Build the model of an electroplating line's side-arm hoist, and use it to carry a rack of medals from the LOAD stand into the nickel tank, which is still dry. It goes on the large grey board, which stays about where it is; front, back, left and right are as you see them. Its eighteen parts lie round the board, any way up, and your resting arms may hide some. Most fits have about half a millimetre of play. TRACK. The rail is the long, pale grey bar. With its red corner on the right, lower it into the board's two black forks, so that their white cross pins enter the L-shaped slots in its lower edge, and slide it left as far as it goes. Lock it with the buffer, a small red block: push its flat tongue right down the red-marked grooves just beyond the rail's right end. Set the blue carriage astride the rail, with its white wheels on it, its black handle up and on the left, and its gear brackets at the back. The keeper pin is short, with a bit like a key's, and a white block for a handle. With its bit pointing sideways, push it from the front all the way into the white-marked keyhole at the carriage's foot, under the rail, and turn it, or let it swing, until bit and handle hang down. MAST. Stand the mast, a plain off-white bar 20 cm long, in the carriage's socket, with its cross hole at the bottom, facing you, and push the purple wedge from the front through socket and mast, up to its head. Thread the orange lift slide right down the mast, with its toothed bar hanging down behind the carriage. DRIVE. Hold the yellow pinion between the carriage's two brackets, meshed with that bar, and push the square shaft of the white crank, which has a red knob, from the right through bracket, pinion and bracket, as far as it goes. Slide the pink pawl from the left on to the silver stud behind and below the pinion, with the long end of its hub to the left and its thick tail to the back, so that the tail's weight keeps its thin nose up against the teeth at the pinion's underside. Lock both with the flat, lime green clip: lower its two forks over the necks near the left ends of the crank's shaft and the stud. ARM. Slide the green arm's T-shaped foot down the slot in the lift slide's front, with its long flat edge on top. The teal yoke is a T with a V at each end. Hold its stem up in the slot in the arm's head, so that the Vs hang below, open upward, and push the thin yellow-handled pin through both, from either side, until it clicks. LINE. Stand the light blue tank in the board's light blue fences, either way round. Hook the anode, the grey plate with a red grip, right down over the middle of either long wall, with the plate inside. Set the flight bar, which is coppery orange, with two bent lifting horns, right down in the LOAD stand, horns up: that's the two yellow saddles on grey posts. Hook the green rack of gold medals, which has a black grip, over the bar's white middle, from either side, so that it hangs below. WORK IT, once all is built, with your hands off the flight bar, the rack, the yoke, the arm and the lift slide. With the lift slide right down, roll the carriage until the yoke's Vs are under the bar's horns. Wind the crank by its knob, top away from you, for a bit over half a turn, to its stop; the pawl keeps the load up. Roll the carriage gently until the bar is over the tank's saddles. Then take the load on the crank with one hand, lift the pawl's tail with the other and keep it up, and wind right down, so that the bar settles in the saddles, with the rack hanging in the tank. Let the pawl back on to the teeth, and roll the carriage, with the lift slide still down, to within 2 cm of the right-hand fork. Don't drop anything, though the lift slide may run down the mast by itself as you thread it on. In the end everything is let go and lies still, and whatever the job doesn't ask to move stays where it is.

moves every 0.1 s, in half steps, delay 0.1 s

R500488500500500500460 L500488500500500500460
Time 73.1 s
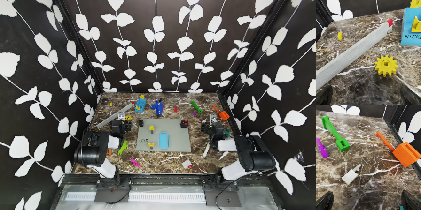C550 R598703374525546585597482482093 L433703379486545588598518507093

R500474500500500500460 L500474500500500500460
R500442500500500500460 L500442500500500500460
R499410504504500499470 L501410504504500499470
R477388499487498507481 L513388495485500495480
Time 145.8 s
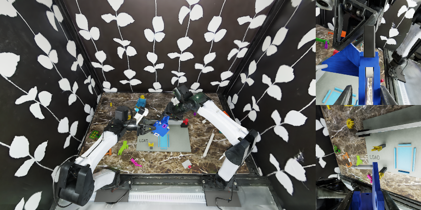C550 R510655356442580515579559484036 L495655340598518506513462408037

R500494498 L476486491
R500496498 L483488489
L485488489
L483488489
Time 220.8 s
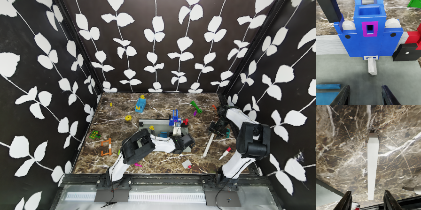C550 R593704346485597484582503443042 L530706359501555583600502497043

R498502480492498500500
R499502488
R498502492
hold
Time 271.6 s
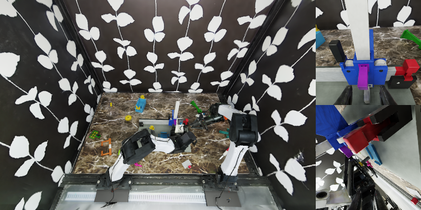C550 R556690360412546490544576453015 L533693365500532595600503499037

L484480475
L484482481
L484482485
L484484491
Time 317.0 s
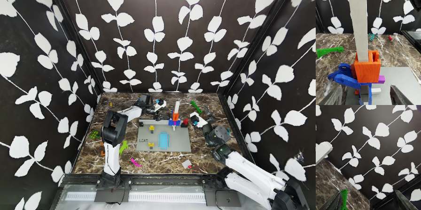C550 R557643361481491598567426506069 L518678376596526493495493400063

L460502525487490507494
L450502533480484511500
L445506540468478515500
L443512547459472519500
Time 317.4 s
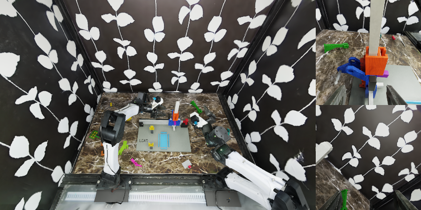C550 R557643361481491598567426506069 L512677381596528497501488401055

L443520549449468521500
L443524547441464521500
L444528543439462519500
L443528541437460520500
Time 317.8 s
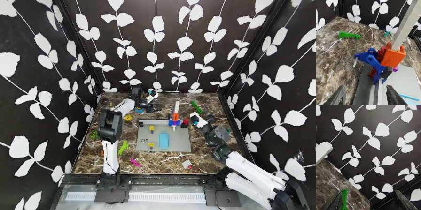C550 R557643361481491598567426506069 L503676391593536506518471406055

L443528537439458519500
L443526537439456519500
L442526533440456517500
L440526533440454517500
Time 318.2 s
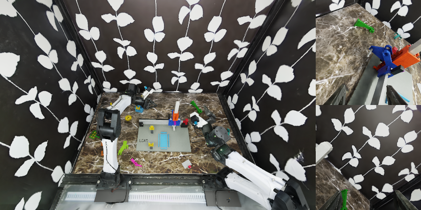C550 R557643361481491598567426506069 L494677398587546514538451422055

L439528530442452515500
L436528526442452515500
L435526522441450513500
L435526522443450512500
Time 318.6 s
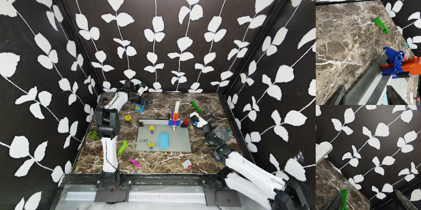C550 R557643361481491598567426506069 L485678404580556520557438446055

L434526518443450512500
L434526516445448512500
L433526510447448511500
L432528507447446511500
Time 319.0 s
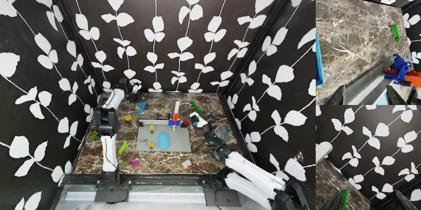C550 R557643361481491598567426506069 L475679409572565525570432476055

L431526505447446511500
L431526505449444511500
L430528499449444509500
L429530493449442509500
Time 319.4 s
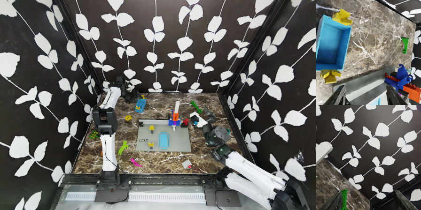C550 R557643361481491598567426506069 L465680412562573527575434508055

L428532491451442509500
L428532489451442511500
L429532485451442511500
L430534480451442511500
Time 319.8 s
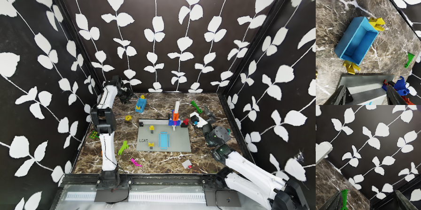C550 R557643361481491598567426506069 L454682412552581527570441540055

L431538474451440511500
L430540470451440511500
L432542468452440513500
L431544464452442513500
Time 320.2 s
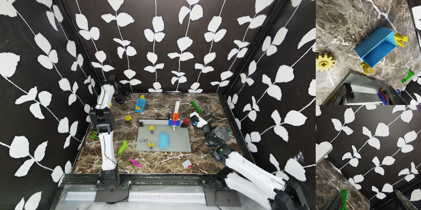C550 R557643361481491598567426506069 L444684411542588524557454568055

L436550459450442513500
L438556452450444513500
L448564448450450513500
L455566444452456513500
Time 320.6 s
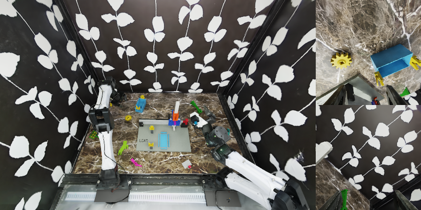C550 R557643361481491598567426506069 L435690408532593516539471588055

L470570445455466510500
L480574443457474507500
L486570446460482505500
L491562451464486506500
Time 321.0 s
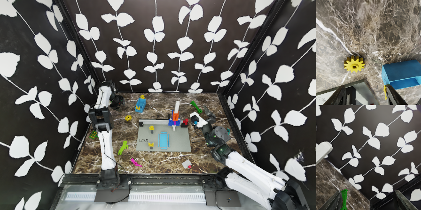C550 R557643361481491598567426506069 L431697403528596506526486596055

L493546459472490504500
L494530464478492505500
L494522471482494504500
L494520473484496503500
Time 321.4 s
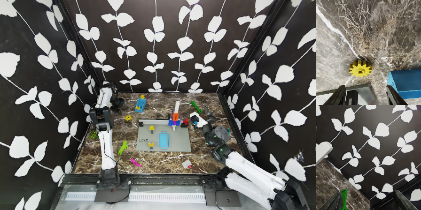C550 R557643361481491598567426506069 L431701401528596501523493597055

L494520473484496503500
L494520473484496503500
L495516477486496503500
L496510482490498502500
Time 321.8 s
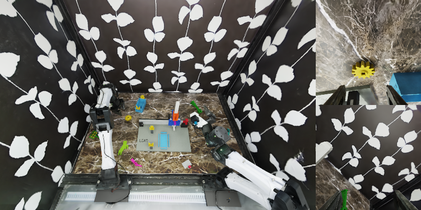C550 R557643361481491598567426506069 L431702399527596498522496598055

L498508490492498502500
L501506494
hold
L501496504
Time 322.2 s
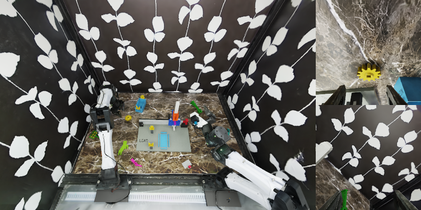C550 R557643361481491598567426506069 L430704397526596493520501598055

L501492506
L501492506
L501492506
L501494506
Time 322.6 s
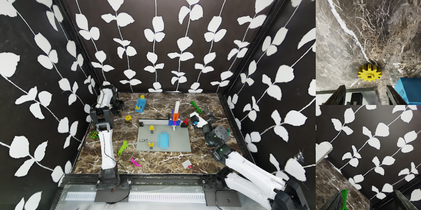C550 R557643361481491598567426506069 L430704397526596493520502598055

L501494504
hold
hold
hold
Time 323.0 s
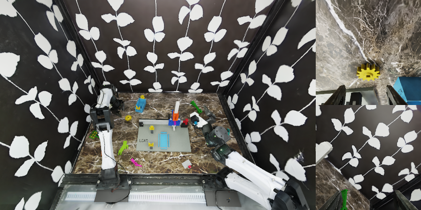C550 R557643361481491598567426506069 L430704397526596494520501598055

L504510499
L508520498
L512538497
L513544501
L510528508508500500500
L511518514511502502500
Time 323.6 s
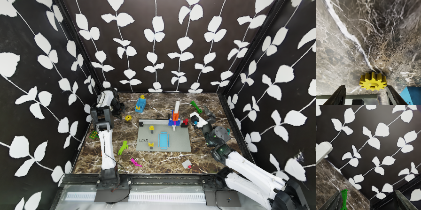C550 R557643361481491598567426506069 L431711395527596490520505598055

L512512516511502502500
L511504514511502502500
L510504510508500500500
L508506507508500500500
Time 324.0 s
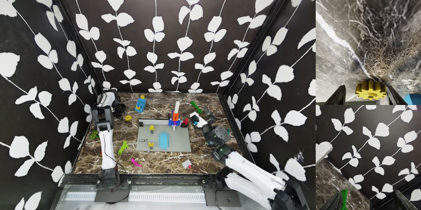C550 R557643361481491598567426506069 L432715396526596491521504598055

L506500507508500500500
L508498507508500500500
L508496510508500500500
L510498508508500500500
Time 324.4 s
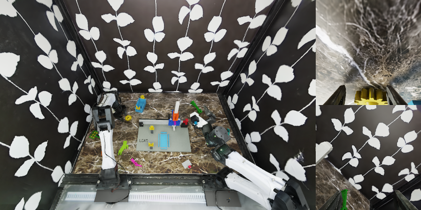C550 R557643361481491598567426506069 L432718395526596491520504598055

L510500508508500500500
L509498504506500501500
L507496505
L507496505
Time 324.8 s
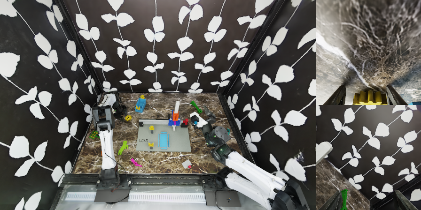C550 R557643361481491598567426506069 L433719396526596492520503598055

L507494505
L507496505
L507496505
L507496505
L507494505
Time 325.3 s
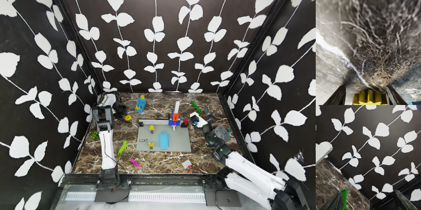C550 R557643361481491598567426506069 L433719396526596493520502598055

L505494503
L500494500
L498494498
L496494499
